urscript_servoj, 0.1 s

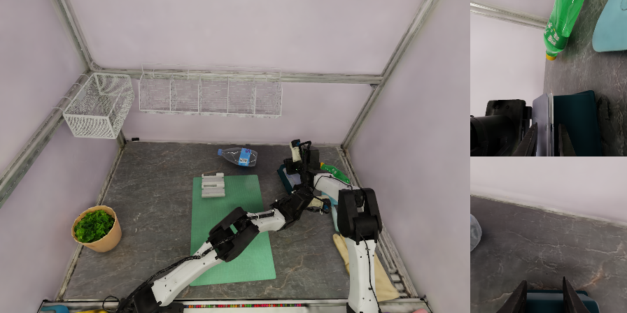R joints 11 139 101 4 -8 -5, 633 -158 64, 78 29 -55, 35 -94 0, 37. L joints -53 159 123 21 -26 72, 497 -217 63, 87 -42 -25, -31 -8 -95, 19. Camera -95 85 881, 66 1 -75, 7 -100 6
servoj([0.1884, 2.4218, 1.7662, 0.0635, -0.1408, -0.0886]) # right
rq_move(153) # right
servoj([-0.9196, 2.7742, 2.1452, 0.3708, -0.4596, 1.2494]) # left
rq_move(201) # left

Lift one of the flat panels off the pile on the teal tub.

servoj([0.1742, 2.3581, 1.6735, 0.0443, -0.1578, -0.1054]) # right
rq_move(155) # right
servoj([-0.9184, 2.7727, 2.1459, 0.3738, -0.4584, 1.2447]) # left
rq_move(204) # left
